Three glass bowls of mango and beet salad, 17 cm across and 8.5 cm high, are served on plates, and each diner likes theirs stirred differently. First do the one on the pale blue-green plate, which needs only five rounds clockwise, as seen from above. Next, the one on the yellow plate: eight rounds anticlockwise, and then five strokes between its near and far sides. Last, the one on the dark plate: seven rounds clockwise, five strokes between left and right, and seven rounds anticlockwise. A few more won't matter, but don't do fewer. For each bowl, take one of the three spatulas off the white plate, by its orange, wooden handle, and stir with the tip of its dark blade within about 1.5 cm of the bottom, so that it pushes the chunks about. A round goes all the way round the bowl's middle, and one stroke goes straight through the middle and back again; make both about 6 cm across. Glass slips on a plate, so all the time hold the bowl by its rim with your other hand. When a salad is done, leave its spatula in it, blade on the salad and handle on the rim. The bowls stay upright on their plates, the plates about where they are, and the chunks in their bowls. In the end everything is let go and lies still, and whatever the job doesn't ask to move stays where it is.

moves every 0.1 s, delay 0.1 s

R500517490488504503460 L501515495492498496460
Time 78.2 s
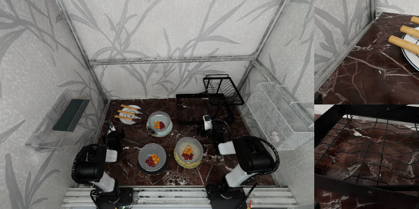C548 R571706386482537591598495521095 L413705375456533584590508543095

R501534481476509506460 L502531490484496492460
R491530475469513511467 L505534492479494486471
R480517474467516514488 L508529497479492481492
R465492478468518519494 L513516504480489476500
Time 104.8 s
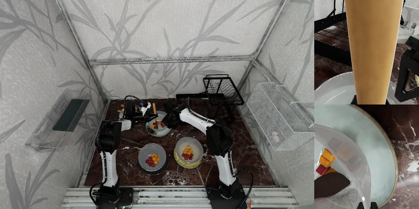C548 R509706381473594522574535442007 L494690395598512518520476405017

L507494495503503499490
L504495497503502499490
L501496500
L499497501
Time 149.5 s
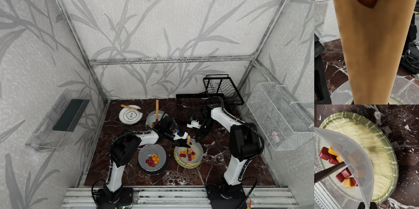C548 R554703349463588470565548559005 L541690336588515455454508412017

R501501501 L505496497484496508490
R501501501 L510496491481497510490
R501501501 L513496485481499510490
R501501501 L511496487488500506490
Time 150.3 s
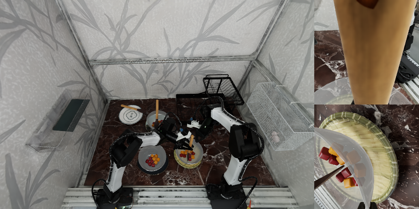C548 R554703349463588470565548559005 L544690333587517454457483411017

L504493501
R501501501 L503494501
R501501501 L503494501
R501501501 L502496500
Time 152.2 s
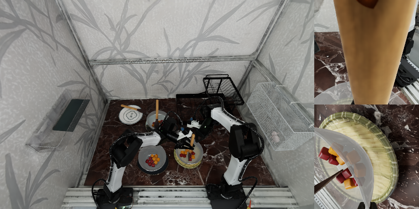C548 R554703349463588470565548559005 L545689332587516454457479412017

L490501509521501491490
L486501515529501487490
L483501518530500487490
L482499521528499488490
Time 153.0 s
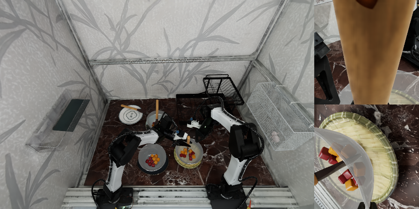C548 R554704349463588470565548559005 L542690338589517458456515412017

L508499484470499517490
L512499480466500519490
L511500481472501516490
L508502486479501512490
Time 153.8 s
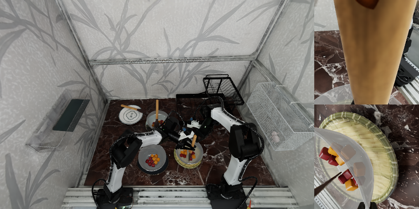C548 R554704349463588470565548559005 L546688331586519452454485412017

L484505521528501487490
L482504522526501489490
L486504514514500495490
L491503508504499500490
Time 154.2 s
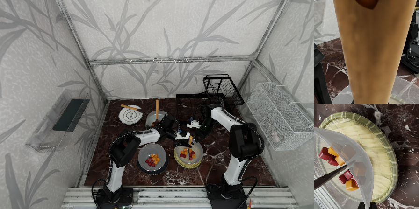C548 R554704349463588470565547559005 L543689337588520456453514413017

L499501498489499508490
L504501492478498513490
L509501485470498517490
L512504479466499520490
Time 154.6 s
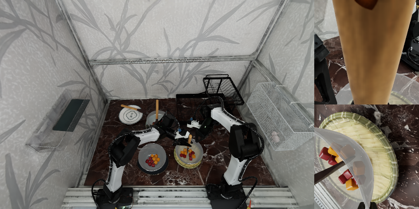C548 R554704349463588470565547559005 L543688337587521456454506411017

L512505480472500517490
L510506485479501514490
L501509496493501506490
L495511504504501500490
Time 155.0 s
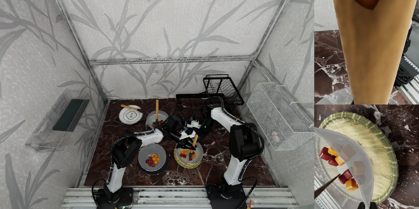C548 R554704349463588470565547559005 L548687331584521450454481414017

L488511512516502493490
L484510517525502487490
L481509522526501487490
L479508523524500488490
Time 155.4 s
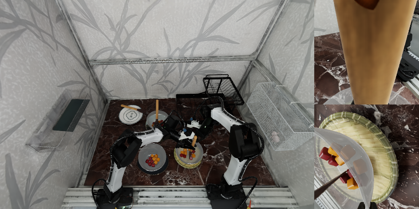C548 R554704349463588470565547559005 L545687334585522452451502413017

L484507515513499494490
L490506510505498499490
L497506503492496506490
L501507499482494512490
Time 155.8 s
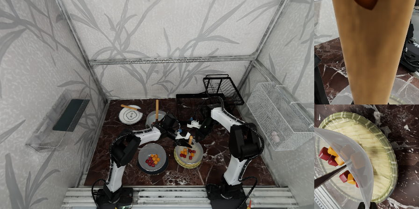C548 R554704349464588470565547559005 L543688335585520452450510414017

L506507492474494517490
L510506484468496519490
L510505482474499516490
L509505484480500512490
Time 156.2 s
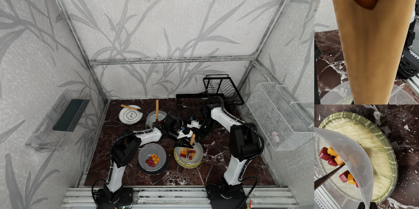C548 R554704349464588470565547559005 L545688333585522452454487412017

L502505497495501503490
L496508505506501497490
L490508513518502490490
L485508519527502486490
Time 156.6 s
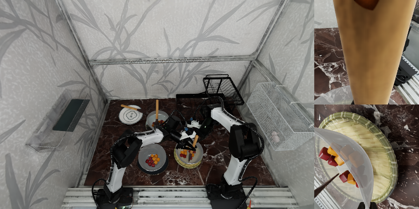C548 R554704349464588470565547559005 L547687330584522450452485414017

L482508523527501486490
L480507523525500487490
L485507513513500494490
L489507508505498499490
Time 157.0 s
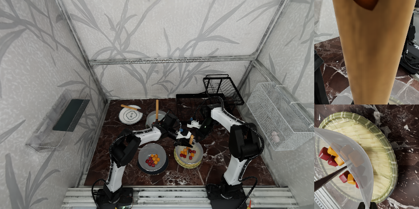C548 R554704349464588470565547559005 L544687335585520451449510415017

L496507505492495507490
L500508500482494513490
L505508494474494518490
L510507486469495520490
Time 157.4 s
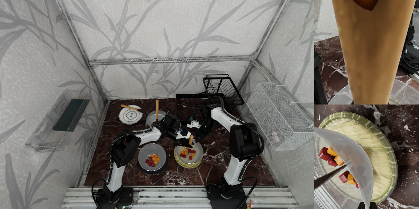C548 R554704349464588470565547559005 L544688335586521453452499412017

L510506484473498516490
L510505485480499512490
L503506496495500504490
L497506506507501496490
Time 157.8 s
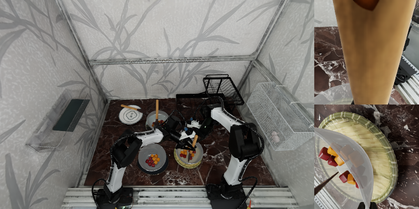C548 R554704349464588470565547559005 L547688330584522450454477414017

L490506514519502490490
L486506519528503485490
L482505524528501485490
L481504523525500487490
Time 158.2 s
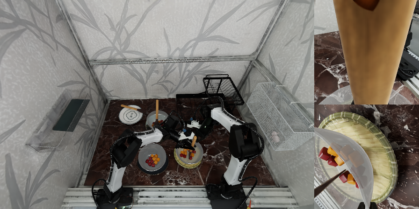C548 R554704349464588470565547559005 L546688333585522452451498413017

L485505514513500494490
L490506509505498499490
L496506505492495507490
L500507501482494513490
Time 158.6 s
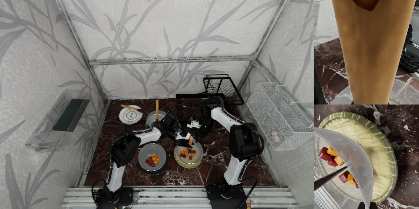C548 R554704349464588470565547559005 L544688335585520451449510415017

L505507494474493518490
L510506486469495519490
L509505486477498514490
L508504488487501508490
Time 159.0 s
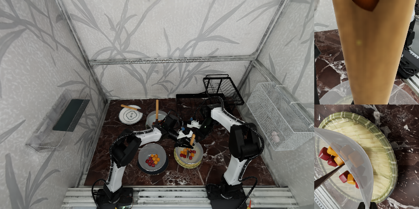C548 R554704349464588470565547559005 L546688332584522451454484413017

L503504496494501504490
L501506500496500503490
L499508501496500503490
L498509501496500503490
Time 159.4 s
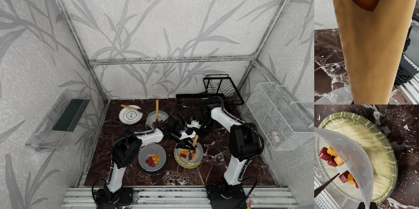C548 R554704349464588470566547559005 L547687331584522450453482413017

L498509501496500503490
L498509501496500503490
L498508500496500503490
L498505500497500502490
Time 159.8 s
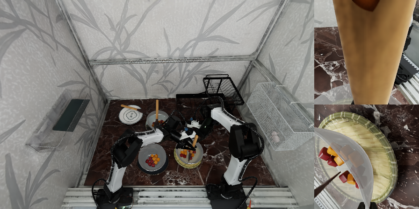C548 R554704349464588470566547559005 L547689331584522450454480414017

hold
hold
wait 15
L505499509499492502490
L510498519499483504490
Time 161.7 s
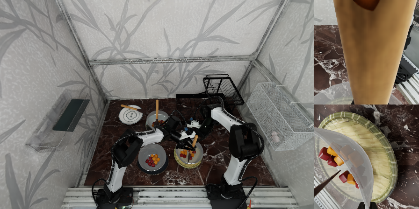C548 R554704349464588470566547559005 L547689331584522450454478414017

L508499528495470510490
L506499534492460514490
L498496536487450518490
L494493536483444520490
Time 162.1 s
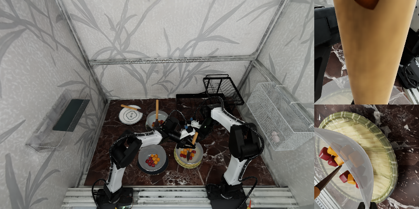C548 R554704349464588470565547559005 L547692337590530468479465409017

L489494533481441520490
L484495532481439520490
L477501529481439522490
L471507527481439523490
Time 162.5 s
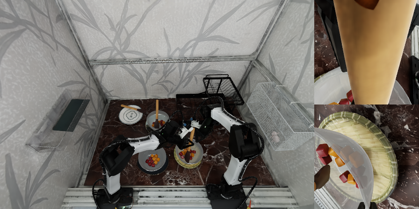C548 R554704349464588470565547559005 L545695343584553509541448425017

L467508520480440524490
L467507512479443524490
L469504506479446522490
L471506502479449520490
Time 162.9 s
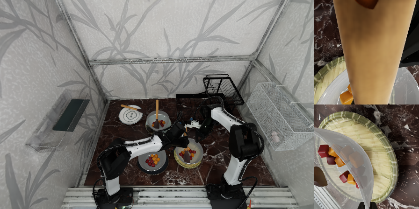C548 R554704349464588470565547559005 L538697347557576532582451471017

L475512503481453518490
L478513504483457516490
L485509504487465511490
L490505505491472508490
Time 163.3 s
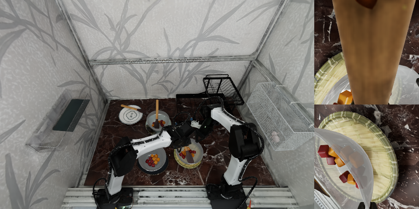C548 R554704349464588470565547559005 L535702347530591530592464517017

L493499505496481505490
L496496506500487503490
L497493506503492501514
L500492507505495500514
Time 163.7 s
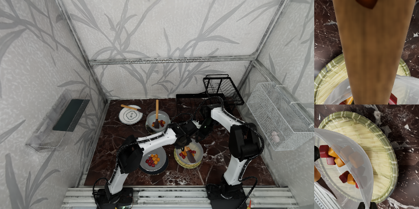C548 R554704349464588470565547559005 L533704347521594526590471533017

L501491508506497500513
L502491509506498500500
L502491509507499500500
L502491509507499500500
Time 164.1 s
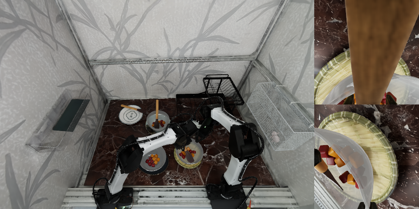C548 R554704349464588470565547559005 L533704347521594526588470536030

R501500501500500499539 L501493509507499500500
R501500501500500499539 L500493508506499501500
R499498500500500501523 L500494507505499500500
R496493499500501503500 L501495505503500499500
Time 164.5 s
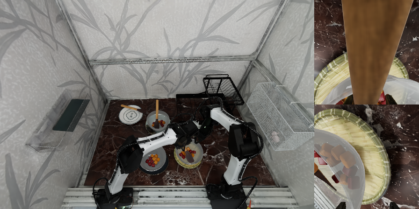C548 R556706350468590470567544560043 L533703348520593530589470535030

R495492498499501504500 L500497503
R495492498499501503500 L500498501
R495492498499501503500
R496492498499501503500
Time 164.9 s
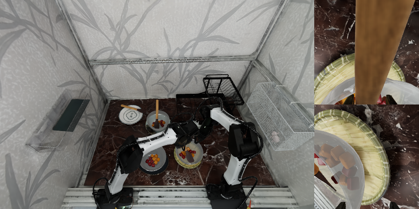C548 R556706350467589470566545560043 L534703349521593531588469535030

R497493499
R498494500
R499495501
R500496502
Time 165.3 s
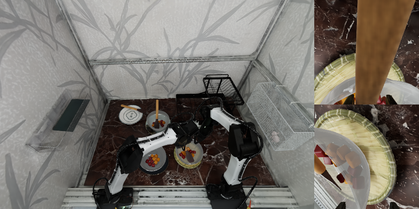C548 R555705349465588468566547558043 L534703349521593531588469535030

R500497502 L499499498
R501498501 L500498498
L499498498
L499498499
